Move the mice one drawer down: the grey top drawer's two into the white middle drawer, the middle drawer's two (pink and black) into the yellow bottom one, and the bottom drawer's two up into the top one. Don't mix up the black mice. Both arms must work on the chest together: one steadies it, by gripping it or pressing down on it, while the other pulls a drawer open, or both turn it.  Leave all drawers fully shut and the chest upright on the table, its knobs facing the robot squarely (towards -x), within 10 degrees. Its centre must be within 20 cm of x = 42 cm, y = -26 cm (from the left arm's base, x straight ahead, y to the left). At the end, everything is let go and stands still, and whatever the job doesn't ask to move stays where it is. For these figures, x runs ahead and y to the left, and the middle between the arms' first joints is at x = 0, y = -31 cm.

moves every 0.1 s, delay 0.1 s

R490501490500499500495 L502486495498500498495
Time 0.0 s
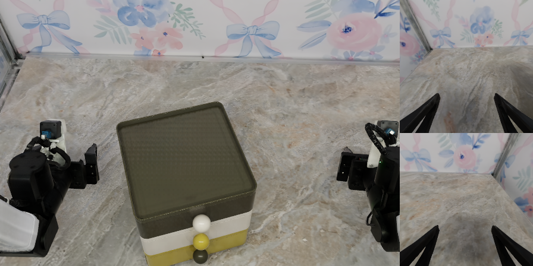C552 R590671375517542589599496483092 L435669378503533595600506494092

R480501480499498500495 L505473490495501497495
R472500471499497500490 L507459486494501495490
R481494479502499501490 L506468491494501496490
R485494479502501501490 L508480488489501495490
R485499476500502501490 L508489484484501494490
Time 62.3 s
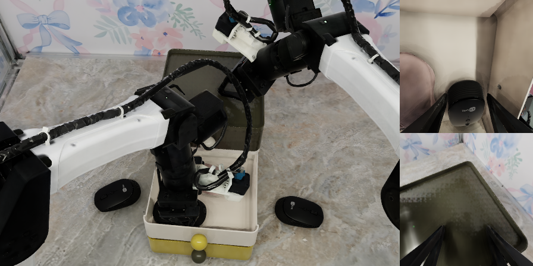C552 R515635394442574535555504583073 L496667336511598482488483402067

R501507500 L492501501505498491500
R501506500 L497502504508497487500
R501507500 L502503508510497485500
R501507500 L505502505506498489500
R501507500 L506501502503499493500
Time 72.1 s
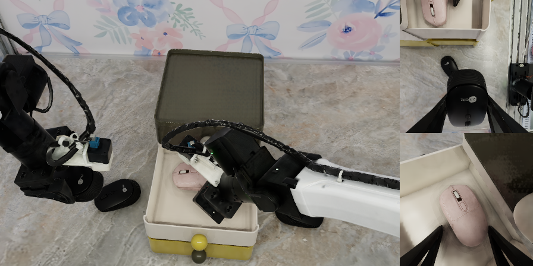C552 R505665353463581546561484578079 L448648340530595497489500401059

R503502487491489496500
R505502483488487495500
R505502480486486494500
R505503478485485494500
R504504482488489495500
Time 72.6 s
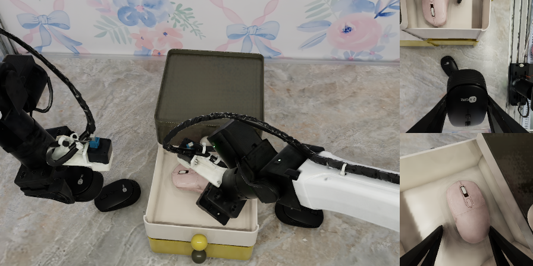C552 R506665350461585535552488585079 L448648340530595497489500401059

R504505485491492496500
R500505492492495497500
R497505499493496498500
R493505503493497499500
R493505507494497499500
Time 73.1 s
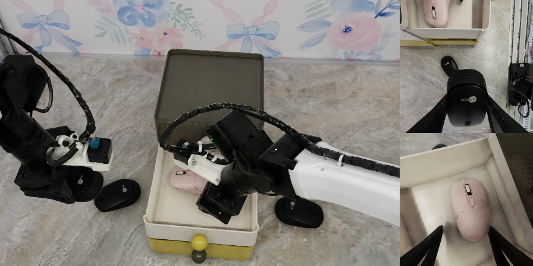C552 R505665350461587529546491588079 L448648340530595497489500401059

R495504503494497499500
R498502499495497499500
R501499497496498500495
R501499497497498500495
R501499497497498500490
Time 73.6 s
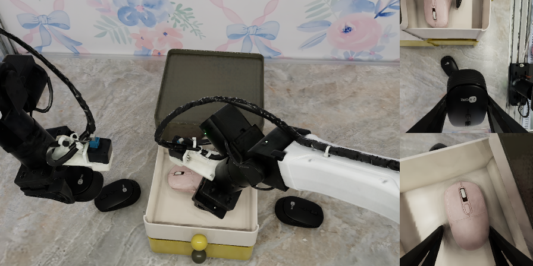C552 R503667352462588527545493589076 L448648340530595497489500401059

R501499497497499500490
R501499497497499500490
R500499498498499500490
R500499499499499500490
R500500499499500500490
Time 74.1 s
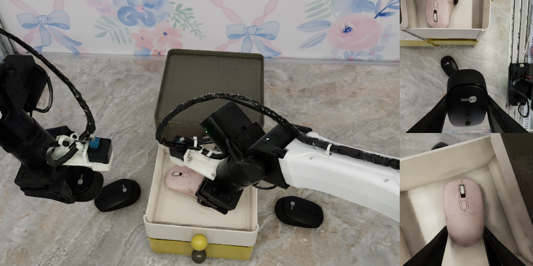C552 R503666351461589524544495589059 L448648340530595497489500401059

R500500500500500500495
R500500500500500500495
R501493499500500500495
R502486497500500500505
R503473494
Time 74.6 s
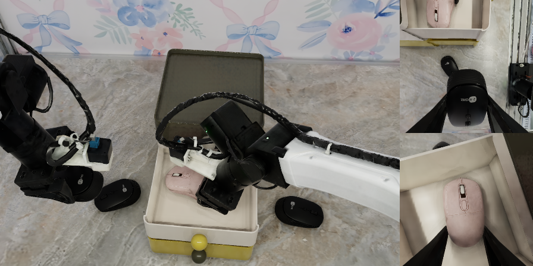C552 R504666350462590523544496590059 L448648340530595497489500401059

R504461493
R504449491502500502500
R506441489503501503500
R505453490503501503500
R504470491503501502500
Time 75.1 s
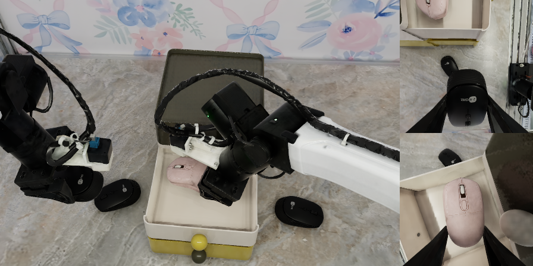C552 R505654349463590522544496590059 L448648340530595497489500401059

R504486493
R502492496
R501491498
R500490499503501502500
R500490500503501502500
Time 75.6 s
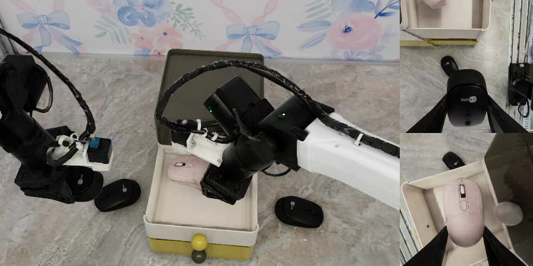C552 R506651347463590521544497590059 L448648340530595497489500401059

R501491501503501502500
R501495501
hold
R500502501
R499504501
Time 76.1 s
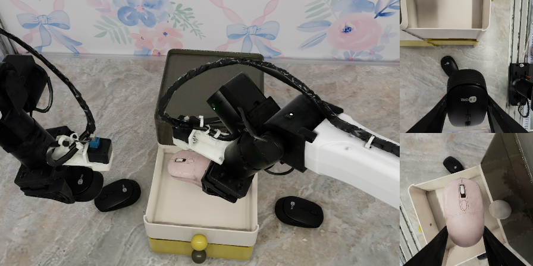C552 R506648347461589524545495589059 L448648340530595497489500401059

R499503501
R499502501
hold
hold
hold
